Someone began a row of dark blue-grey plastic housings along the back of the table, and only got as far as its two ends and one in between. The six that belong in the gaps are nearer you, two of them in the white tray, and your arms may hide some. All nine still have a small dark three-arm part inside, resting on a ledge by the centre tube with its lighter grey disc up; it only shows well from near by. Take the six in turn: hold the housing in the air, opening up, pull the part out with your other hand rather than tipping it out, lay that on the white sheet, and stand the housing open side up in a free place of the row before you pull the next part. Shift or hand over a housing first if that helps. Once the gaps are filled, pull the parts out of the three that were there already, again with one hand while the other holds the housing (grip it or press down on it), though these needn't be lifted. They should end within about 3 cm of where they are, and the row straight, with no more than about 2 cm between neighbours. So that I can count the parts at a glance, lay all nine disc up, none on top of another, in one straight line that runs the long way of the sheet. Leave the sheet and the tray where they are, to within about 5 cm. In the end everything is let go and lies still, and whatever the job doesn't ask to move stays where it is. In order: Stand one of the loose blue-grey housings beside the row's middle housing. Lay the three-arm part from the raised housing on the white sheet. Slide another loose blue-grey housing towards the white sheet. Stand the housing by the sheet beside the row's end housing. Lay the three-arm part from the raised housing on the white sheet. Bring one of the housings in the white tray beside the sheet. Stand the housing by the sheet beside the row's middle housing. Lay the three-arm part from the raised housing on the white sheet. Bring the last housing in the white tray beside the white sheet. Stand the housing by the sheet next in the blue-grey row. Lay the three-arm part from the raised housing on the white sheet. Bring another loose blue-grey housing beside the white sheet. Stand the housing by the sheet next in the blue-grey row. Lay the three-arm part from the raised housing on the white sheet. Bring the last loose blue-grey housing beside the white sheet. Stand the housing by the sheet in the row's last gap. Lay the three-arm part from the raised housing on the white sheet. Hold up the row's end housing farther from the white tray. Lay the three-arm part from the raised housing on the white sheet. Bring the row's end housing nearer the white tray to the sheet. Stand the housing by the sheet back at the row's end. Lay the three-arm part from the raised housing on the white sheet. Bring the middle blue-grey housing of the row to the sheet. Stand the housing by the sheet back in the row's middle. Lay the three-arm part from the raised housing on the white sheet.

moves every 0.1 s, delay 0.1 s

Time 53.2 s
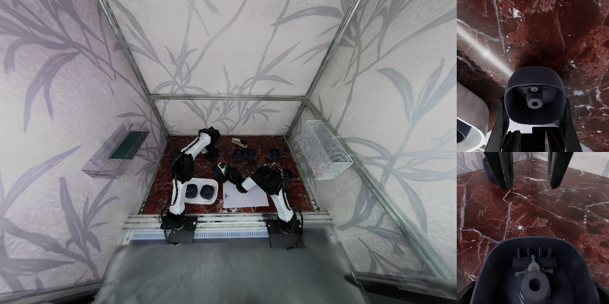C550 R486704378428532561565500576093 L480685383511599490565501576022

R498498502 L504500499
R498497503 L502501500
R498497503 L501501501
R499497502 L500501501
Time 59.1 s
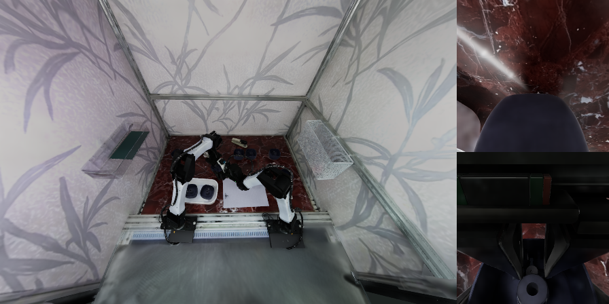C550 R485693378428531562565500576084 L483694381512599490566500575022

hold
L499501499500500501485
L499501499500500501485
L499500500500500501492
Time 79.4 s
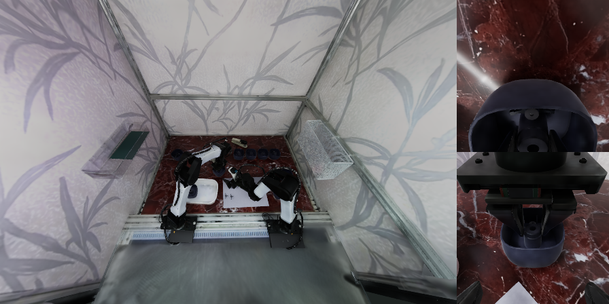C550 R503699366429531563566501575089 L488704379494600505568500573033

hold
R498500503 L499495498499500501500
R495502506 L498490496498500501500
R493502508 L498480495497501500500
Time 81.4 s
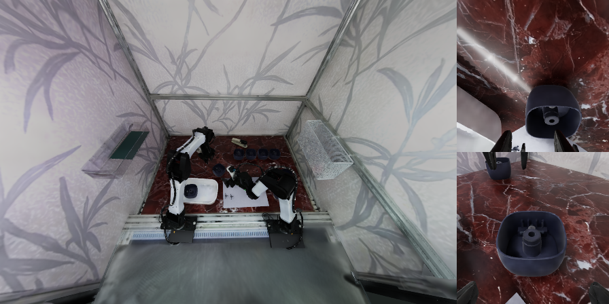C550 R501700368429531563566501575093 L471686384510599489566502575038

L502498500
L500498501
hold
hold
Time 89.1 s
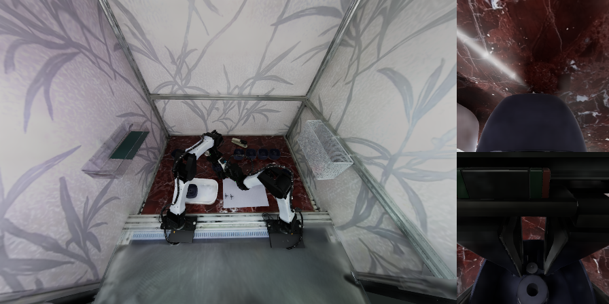C550 R487692380430531565568500573084 L484693383511599489569501573022

hold
hold
hold
L499498501501500501485
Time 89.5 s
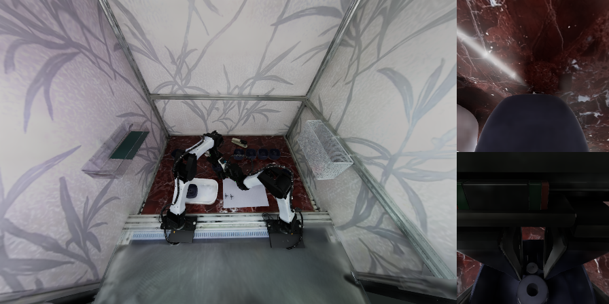C550 R487693380430531565568500573084 L484694382511599488569501573022

L499497501501500501485
L499496501501500501492
L499497501501500500492
L499496501501500500492
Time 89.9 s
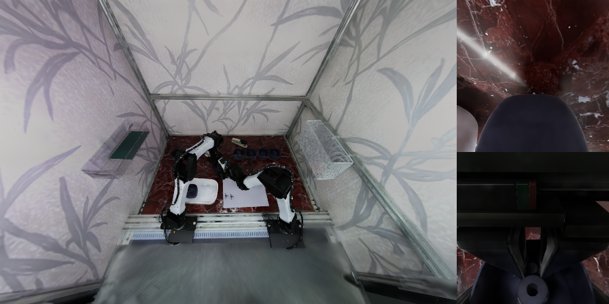C550 R487693380431532565568500573084 L484695382511599488569501573015

L499496501
L499497501
L499497501
L499497501
L499497501
L499497500
L499498500
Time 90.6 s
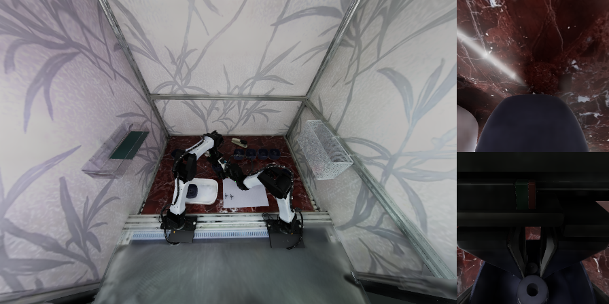C550 R487692380430531565568500573084 L484694382511599489569501573015

hold
hold
hold
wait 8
L501500499500500500514
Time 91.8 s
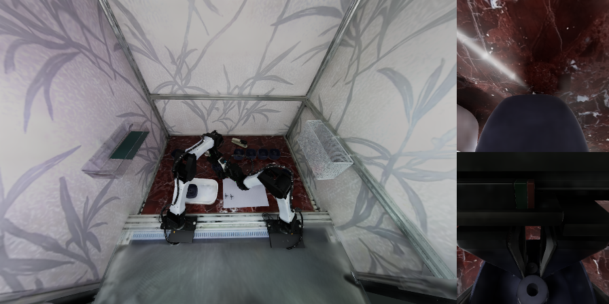C550 R487692380430530565568500573084 L484694382511599489569500573015

L501500499500500500508
hold
hold
R500498500 L498502500
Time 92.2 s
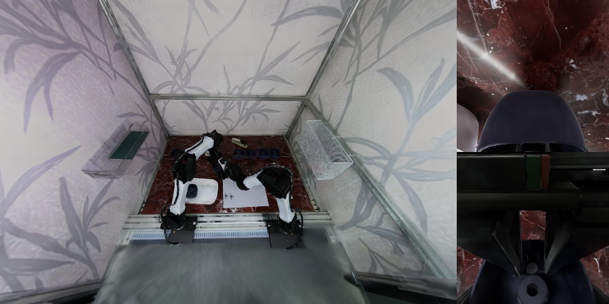C550 R487693380430531565568500573084 L484693383511599490569500573023

R500498500 L497502502
R500498500 L498502502
R500497500 L499502501
R500497500 L499502501
R500497500 L499502501
R500496501 L499502501
R500496501 L499502501
R500496500 L499502501
R500496500 L499502501
R500496500
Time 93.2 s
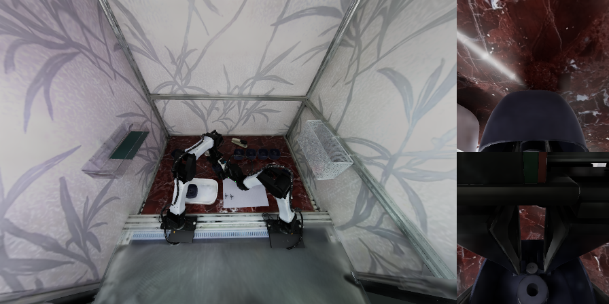C550 R487694380431532565568500573084 L484693383511599490569500572023

R500496501
R500496501
R500497500
R500497500
R500497500
R500497500
R500497500
R500497501
R500497501
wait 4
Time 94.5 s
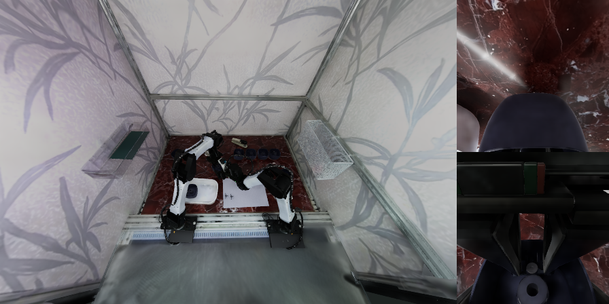C550 R487693380430531565568500573084 L483694383511599489569500572023

hold
L501501501
L500502501
L500502500
L500502500
L500502500
L500502500
L500502500
L500502500
L500502500
L500502499
L500502499
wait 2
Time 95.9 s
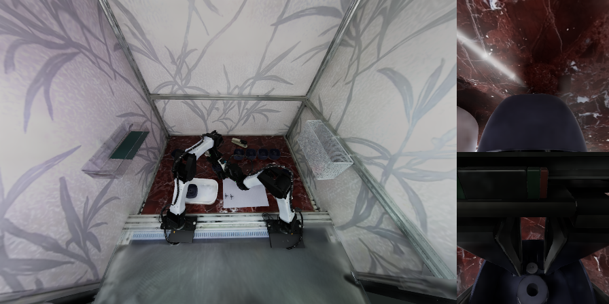C550 R487693380431532564568500573084 L484694383511599489569500572023

R499498500
R499498500
R499498500
R500498500
R500498500
R500498500
R500498500
hold
hold
R500498500
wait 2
L499499501500499501484
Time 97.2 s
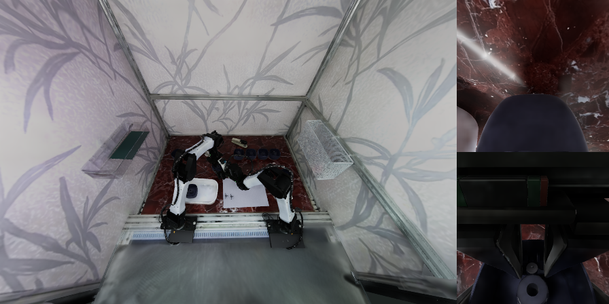C550 R487693380431532564568500573084 L484695382511599489569500572023

L499499501500499501484
L499499501500499500492
L499499501500499500493
L499499501500499500493
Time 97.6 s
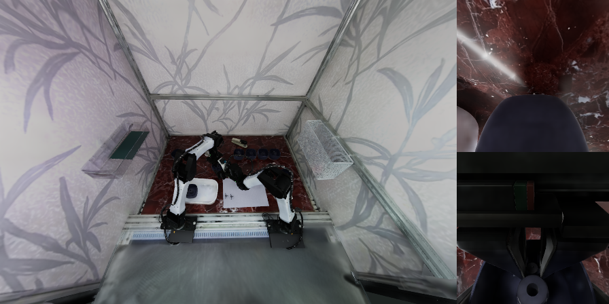C550 R487693380430531564568500573084 L484695382511599489569500572015

hold
hold
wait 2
L499499501500499500514
L499499501500499500508
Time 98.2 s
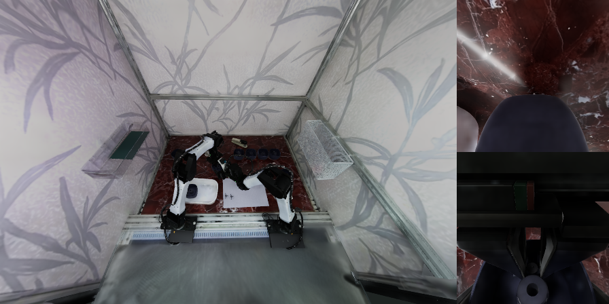C550 R486693380430531564568500574084 L484694382511599489569500573018

hold
L499500502
L500500503
L499500503
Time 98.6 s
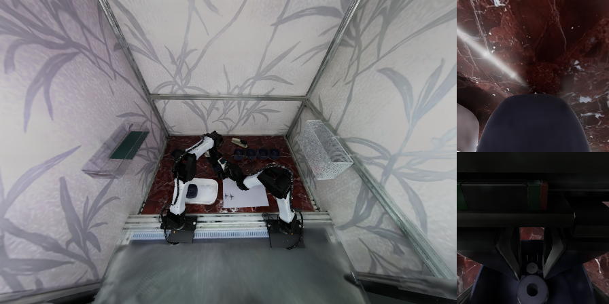C550 R486693380430531564568500574084 L484694382511599488568501573023

L499500503
L499500503
L499500503
L499500503
L499501503
L499501503
L499501503
L499501502
L499501502
R500502500
L499499500
L499498498
L500496498
R500502499 L501494499
R500502499 L502495500
L503497501501501500500
L503502498
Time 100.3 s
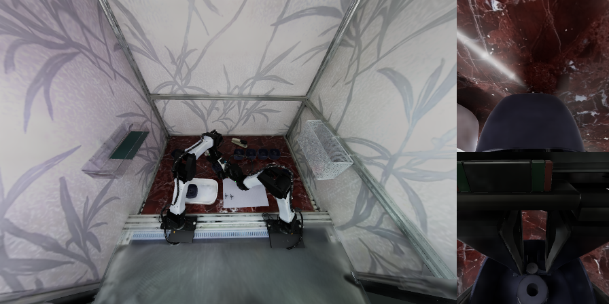C550 R486692380430531565568500573084 L483693383511599490569500573023

L503505497
L503506496
L502506495
L502506495
L502506495
L502505495
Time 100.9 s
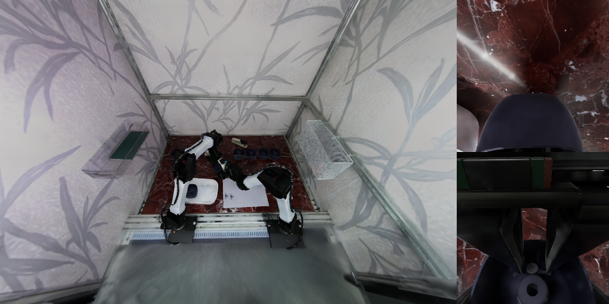C550 R487693380430531564568500573084 L484693383512599490569500573023

L502505495
L502503495
R500498501 L501502496
R500498501 L501502496
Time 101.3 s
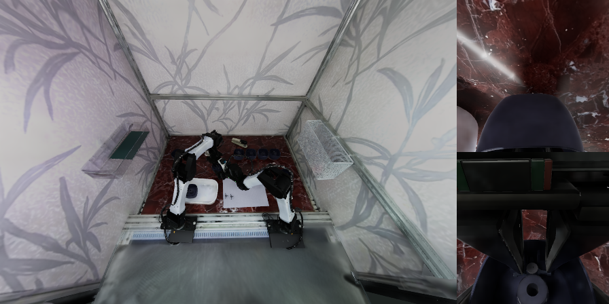C550 R487693379430532564568500573084 L484694383512599489569500572023

R499498501 L501502496
R499498500 L501502496
R499497501 L501501496
R499497501 L501501496
R499497501 L501500495499500502500
R499497501 L500498494
R499497501 L501496494
R499497501 L501494494
R499498501 L502495495
R499497501 L502496496
R499497501 L502498496
R499498501 L502500496
R499498501 L502501496
R499498501 L502501495
R499498501 L501501494
R499498501 L501500494
R499498501 L500500495
R499498501 L500499495
R499498501 L500499496
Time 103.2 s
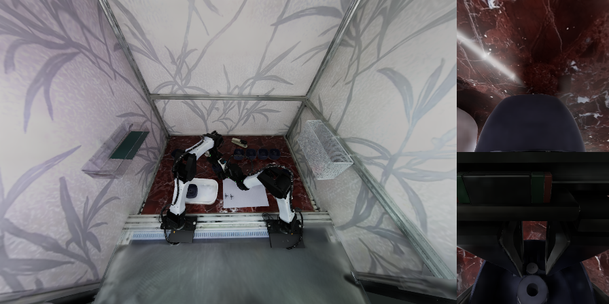C550 R487693379430532564568500573084 L484695382511599489569500572023

R499498501 L500498497
L500497498
L500497498
L501498498
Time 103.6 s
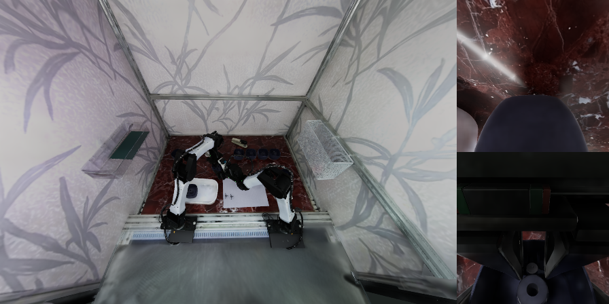C550 R487693380430532564568500574084 L484695382510599490569500572023

L501499498
L501499498
L501499498
L501499498
L501499498
L501499498
L501499498
L501499498
L501499498
hold
L501499498
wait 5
L501500499499500499484
L501500499499500499484
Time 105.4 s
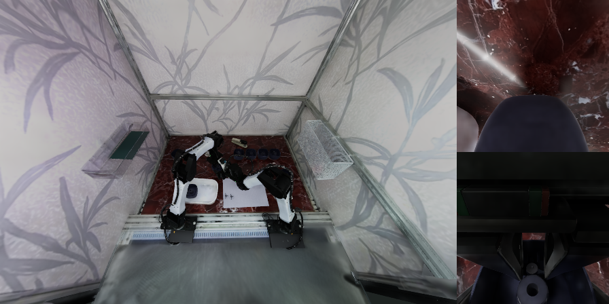C550 R486693380430531564568500574084 L484694382509599490569501573019

L501500499499500499493
L502500498
L502500498
L502500499
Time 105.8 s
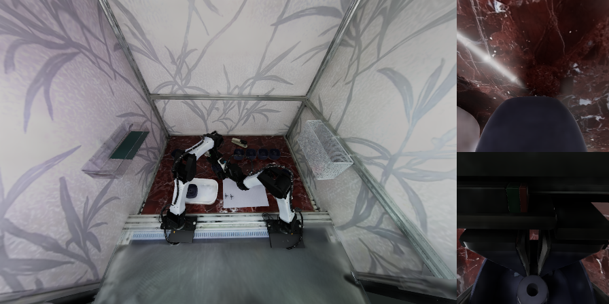C550 R486693379430531564567501574084 L483694382509599490569501573010

L502500499
L502500499
L503500499
L502500499
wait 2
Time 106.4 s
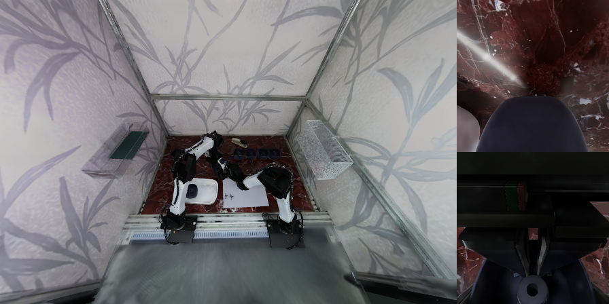C550 R486693379430531564567501574084 L483694382510599490568501573010

hold
L499498498
L497495497498500500500
R501502500 L496487496
R501503500 L496479495497500501500
R501503500501500500500 L498473497
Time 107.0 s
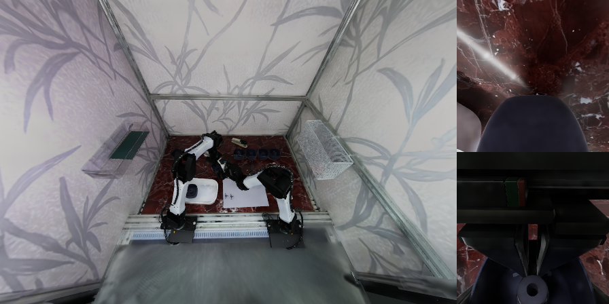C550 R486692379429530564567500574084 L483693382510599489568502573010

R501505499 L499472499500500501500
R505506495500500500500 L498482502501501501500
R509508490 L496490506
R522509485498501499500 L495495511503502501500
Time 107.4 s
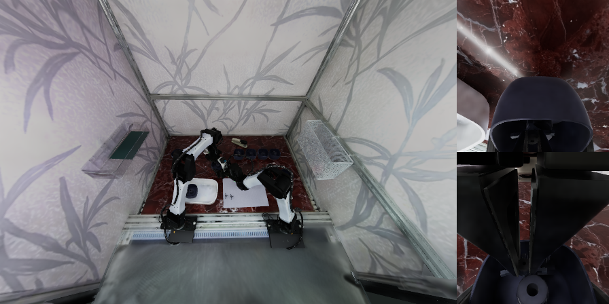C550 R486689380430526566568500573084 L483685381511598486568503573010

R535510480498503498500 L493498515504502501500
R553505482498508498500 L496503513505509501500
R564495489499513500500 L497505511505515501500
R577491497499518501500 L506510501506531501500
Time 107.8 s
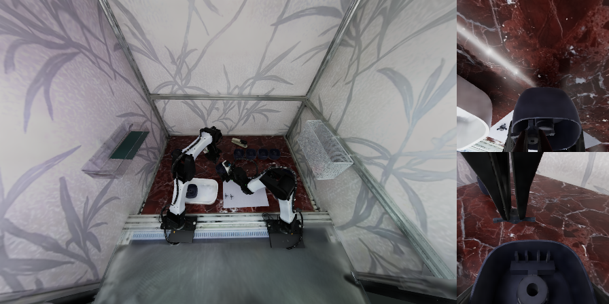C550 R496693376434529569572499570084 L483683381512598487571501570010

R585494500499521501500 L514514490506545501500
R589499499497522500500 L524520475506559501500
R590502498496523499500 L532521467507569501500
R589503497496522499500 L534516466509573499500
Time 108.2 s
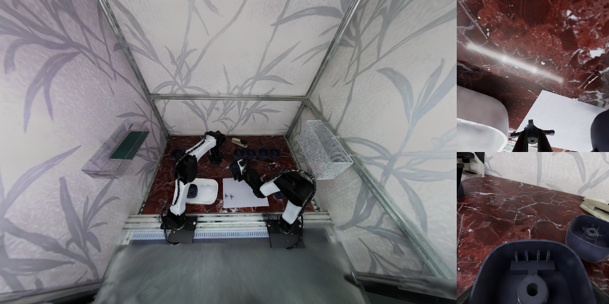C550 R522688377451527583586499551084 L488689372506598480594501535010

R588506496495521498500 L535511469510573497500
R587512494493521498500 L534510471510573497500
R585516492491520497500 L534512471510573497500
R578518491491519498500 L535513470510573497500
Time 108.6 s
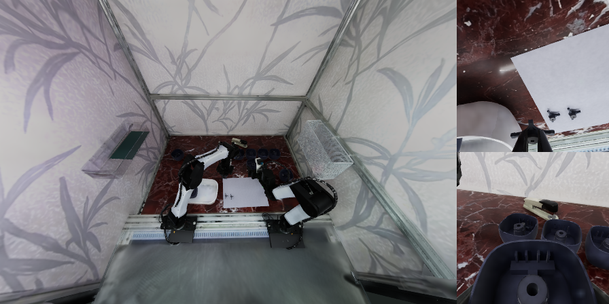C550 R552683380474524594596500527084 L500694355494598479593497463010

R572519490490517498500 L536513470509573496500
R552521489490511499500 L538513473509569495500
R536521489491507499500 L539514475509565495500
R514523488491501499500 L533518483509551495500
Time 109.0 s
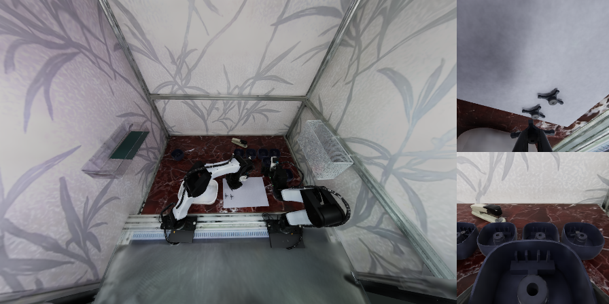C550 R576681381497523597600500503084 L511699339486598486544494411010

R502524487491498499500 L527523490509539496500
R497524487491496499500 L517526501508522498500
R497523487491496499500 L510527509507510499500
R497523487492496499500 L506525513507504500500
